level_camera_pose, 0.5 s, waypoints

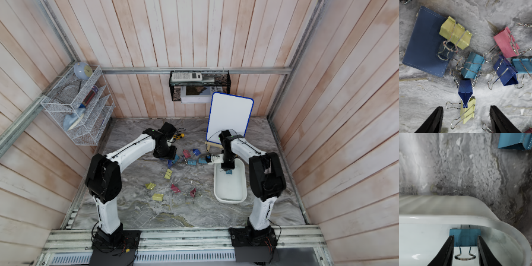R 146 852 451, -3 100 2, 5 -2 100, 33. L -169 798 486, 6 97 22, 98 -2 -17, 56. Camera 895, 0 78 63, 100 0 0
R536713363497600502505498600033 L458699371506597522598498483056

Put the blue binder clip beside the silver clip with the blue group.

R536706359495600499505502600035 L457700372503597522599500484057
